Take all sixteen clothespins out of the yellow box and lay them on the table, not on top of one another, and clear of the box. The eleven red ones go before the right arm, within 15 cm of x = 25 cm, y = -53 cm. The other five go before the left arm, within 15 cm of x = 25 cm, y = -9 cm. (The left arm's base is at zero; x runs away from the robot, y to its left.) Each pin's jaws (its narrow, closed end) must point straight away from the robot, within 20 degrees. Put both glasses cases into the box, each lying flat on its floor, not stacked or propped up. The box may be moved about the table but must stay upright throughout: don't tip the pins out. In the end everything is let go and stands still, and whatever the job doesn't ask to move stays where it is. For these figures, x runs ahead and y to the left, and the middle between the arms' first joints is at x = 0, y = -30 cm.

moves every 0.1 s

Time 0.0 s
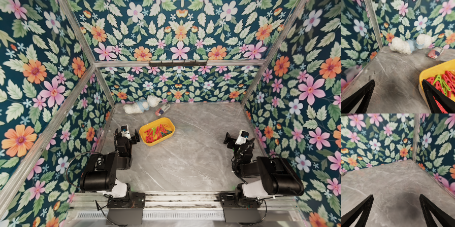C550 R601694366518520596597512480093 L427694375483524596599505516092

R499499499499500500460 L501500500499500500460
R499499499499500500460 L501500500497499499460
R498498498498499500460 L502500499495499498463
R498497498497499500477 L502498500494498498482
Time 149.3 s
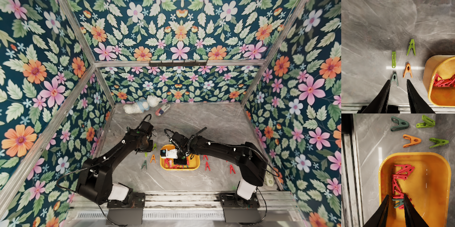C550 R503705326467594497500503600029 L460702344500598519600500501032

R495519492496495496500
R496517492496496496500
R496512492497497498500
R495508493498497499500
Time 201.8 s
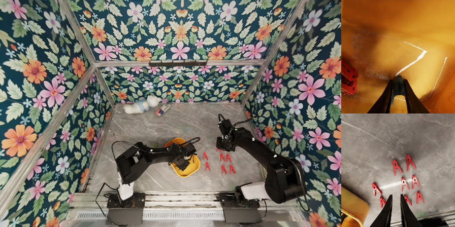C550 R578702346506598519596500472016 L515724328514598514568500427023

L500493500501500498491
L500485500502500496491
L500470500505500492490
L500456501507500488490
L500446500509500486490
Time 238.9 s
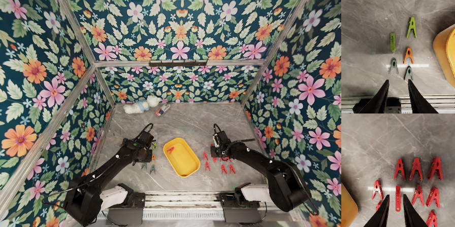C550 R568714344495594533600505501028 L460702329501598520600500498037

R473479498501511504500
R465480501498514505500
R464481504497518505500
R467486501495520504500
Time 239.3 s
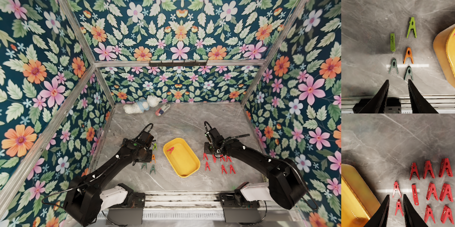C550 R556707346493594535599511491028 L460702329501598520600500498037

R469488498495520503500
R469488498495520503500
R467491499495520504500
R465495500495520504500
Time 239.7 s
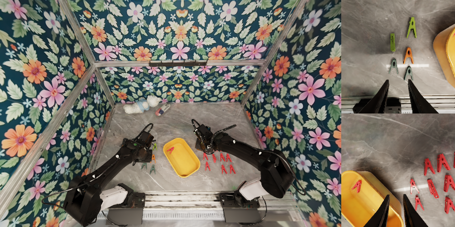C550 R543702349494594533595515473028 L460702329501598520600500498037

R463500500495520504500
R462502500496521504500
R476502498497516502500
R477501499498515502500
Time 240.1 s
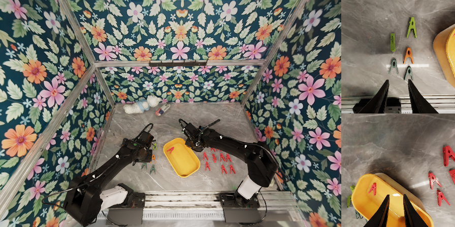C550 R531702351494595531588520457028 L460702329501598520600500498037

R475501499498516502500
R466501501498516503500
R463503501498516503500
R467503500498516503500
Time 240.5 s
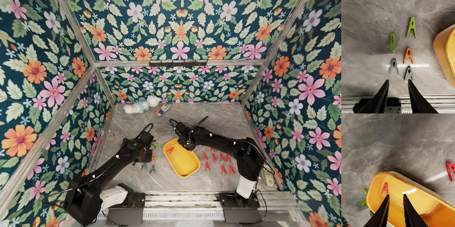C550 R520702353493595531581524446028 L460702329501598520600500498037

R470503500498517502500
R472503499498516502500
R472503499498515502500
R474506498498514501500
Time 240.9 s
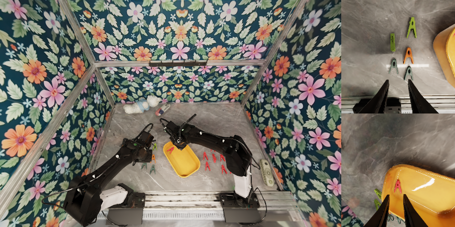C550 R508702355492594532570528434028 L460702329501598520600500498037

R475508498498514500500
R485517496497510496500
R495523494496507494500
R503525493496504492500
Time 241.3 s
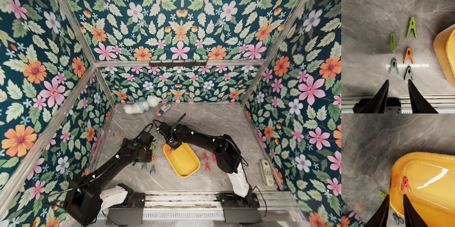C550 R500706356495595531561527426028 L460702329501598520600500498037

R504522493497502493500
R502516494498501494500
R502513494498500494500
R502512494498499495500
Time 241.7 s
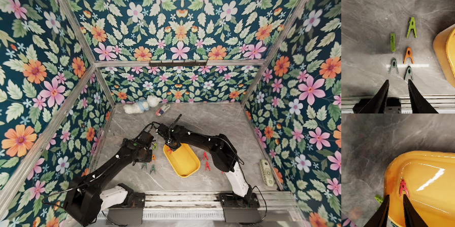C550 R500711357498596529560524424028 L460702329501598520600500498037

R503513493498499494500
R504513492498499494500
R504514493498498494500
R504511493498498494500
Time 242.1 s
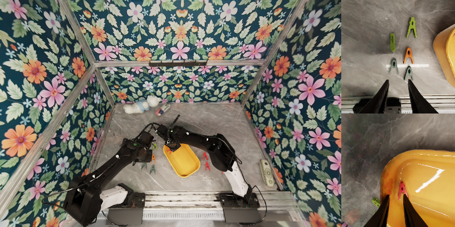C550 R500713356500596528560522423028 L460702329501598520600500498037

R503508493498498495500
R503505493499498496500
R503504493499498496500
R504504493499498496500
R504504493499498496500
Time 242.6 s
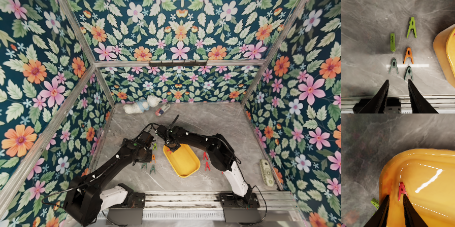C550 R500714356500596528560522423028 L460702329501598520600500498037

R504504493499498496500
R504504494499499497500
R504504497499499497500
R503504498
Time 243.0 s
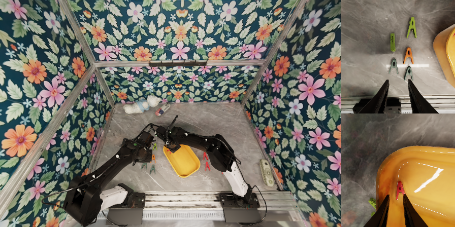C550 R500714355502596527561520424028 L460702329501598520600500498037

R503504499
R501502499
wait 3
R499506499
R499512498499499498500
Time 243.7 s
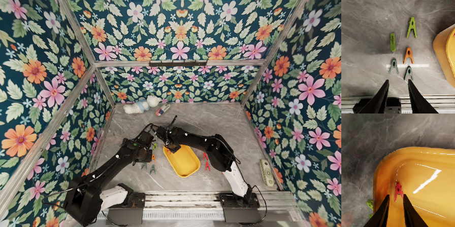C550 R501715355504596526562518424028 L460702329501598520600500498037

R499520498498499497500
R498525498497499496500
R497521500498500498500
R495514502499500499500
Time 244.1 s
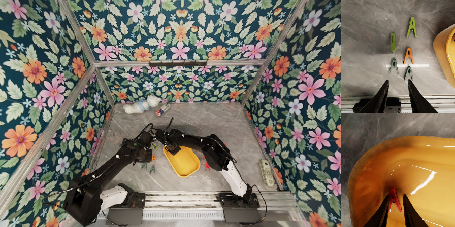C550 R502721353509597524563513424028 L460702329501598520600500498037

R495511502
R495511502
R496511501499500501482
R496511501499500501482
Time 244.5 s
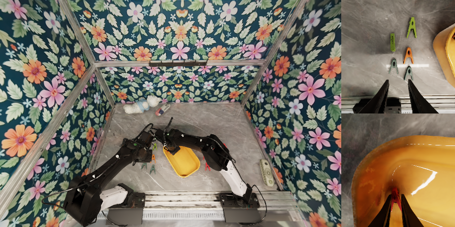C550 R501721354509596525563514424016 L460702329501598520600500498037

R497511499498500501490
R498512498
R498506499498500501500
R497500499499500503500
R497485499501500505500
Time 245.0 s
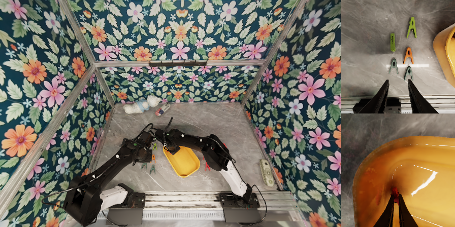C550 R501721354509596525564514424010 L460702329501598520600500498037

R497470499503500508500
R496455500505500511500
R494440501507500514500
R491442503507500514500
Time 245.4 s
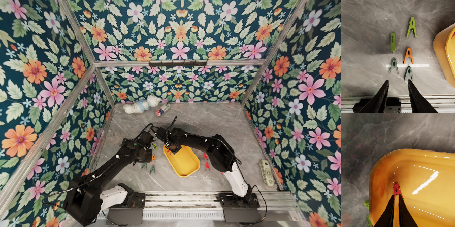C550 R502712354504596529563520425009 L460702329501598520600500498037

R492453502506500512500
R495472500503500508500
R496484499501500506500
R496488499501500505500
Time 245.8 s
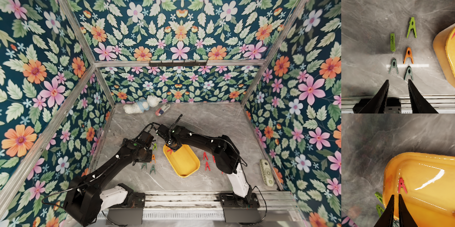C550 R501707354500595531562525425009 L460702329501598520600500498037

R495486499501500505500
R494485500501500506500
R494485500501500506500
R495486500501500505500
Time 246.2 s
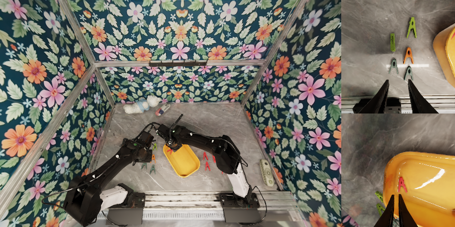C550 R501705354498595531561526425009 L460702329501598520600500498037

R496489500501500504500
R497495501
R498500501
hold
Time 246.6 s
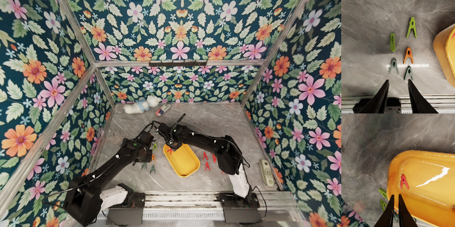C550 R500703354495595532561528426009 L460702329501598520600500498037

hold
hold
hold
R500507500499500499520
R500512500499499498520
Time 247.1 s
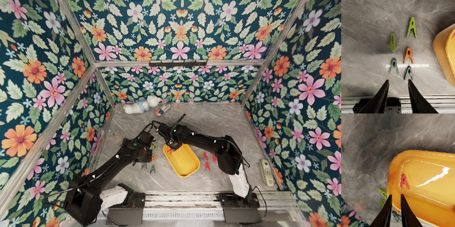C550 R500703354495595532561529426023 L460702329501598520600500498037

R500519500498499496511
R501524500497498495500
R502528499496498493500
R502527499496497494500
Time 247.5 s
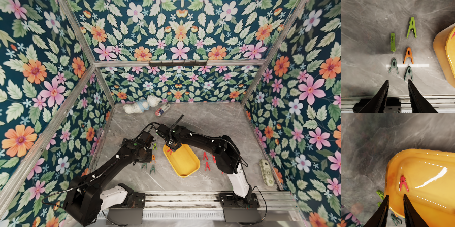C550 R500706354496595531561527426028 L460702329501598520600500498037

R502523500497497494500
R501517501498498496500
R501517501498498496500
R501518501498498496500
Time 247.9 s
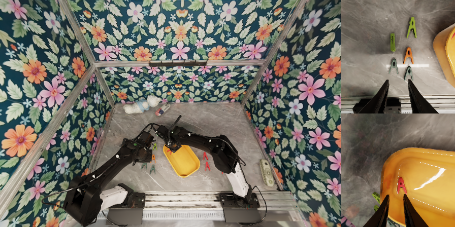C550 R500710354499596529563523426028 L460702329501598520600500498037

R501519501497498495500
R501518501498498496500
R501515501498498496500
R502511501498498497500
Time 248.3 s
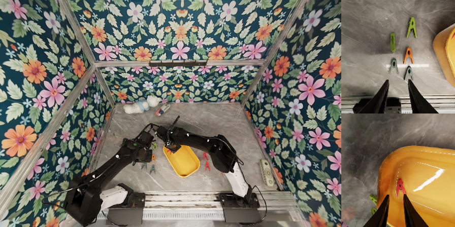C550 R500712354500596528564522427028 L460702329501598520600500498037

R502510501498499497500
R502510501498499497500
R502510501499499497500
R502510501499499497500
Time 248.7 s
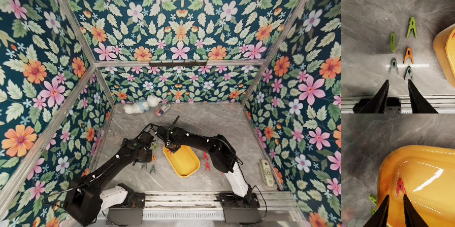C550 R500713354500596528565521427028 L460702329501598520600500498037

R503509500499499497500
R502505501
R502501501
R501499501
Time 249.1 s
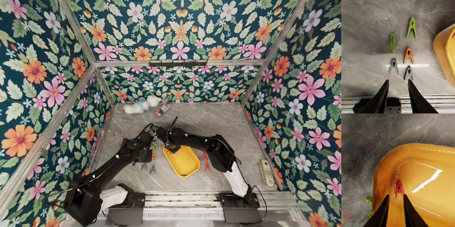C550 R500715354502596527566519427028 L460702329501598520600500498037

R502499501
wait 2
R501503500500501499500
R501506501
R501509501499501499500
R502511501499502498500
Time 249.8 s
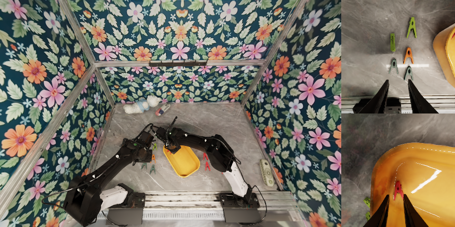C550 R500716354502596526566518427028 L460702329501598520600500498037

R501511501
R501510501499502498500
R501507502
R500505502
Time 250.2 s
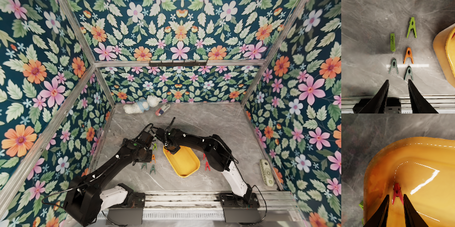C550 R500719354504597525567516427028 L460702329501598520600500498037

R501503501
R502502500
R502501500
R502502500
R502502500
R502501500
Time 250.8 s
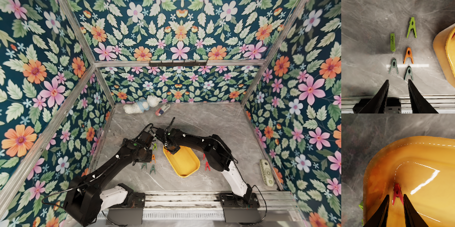C550 R500719354505597525566516427028 L460702329501598520600500498037

R501501500
hold
hold
hold
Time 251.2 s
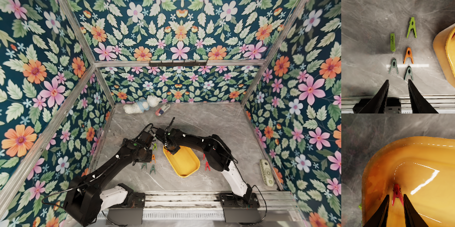C550 R500719354505597525566516426028 L460702329501598520600500498037

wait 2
R501506500
R502511501499500499500
R502516500
R502520500498500498500
R501515500
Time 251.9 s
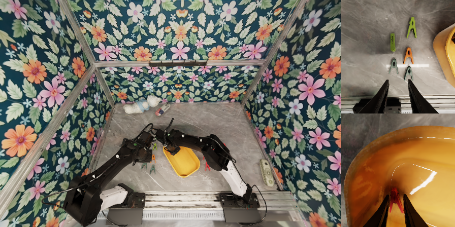C550 R501723354507597524566513426028 L460702329501598520600500498037

R500508501
R499504501500499500481
R499504501500500500481
R499504502500499501490
